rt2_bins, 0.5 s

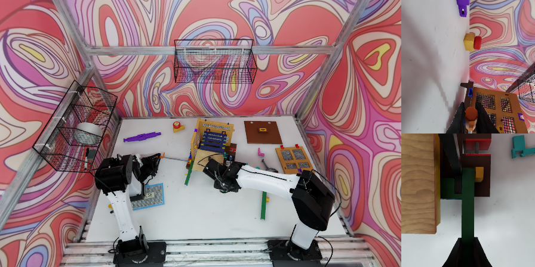R 260 -53 78, 38 -8 -92, -23 -97 -1, 14. L 425 277 56, 87 -46 -18, 19 -1 98, 11. Camera -119 63 905, 63 -1 -77, -2 -100 -1

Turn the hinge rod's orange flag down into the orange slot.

0 128 128 128 127 128 128 255 130 128 133 143 155 126 255
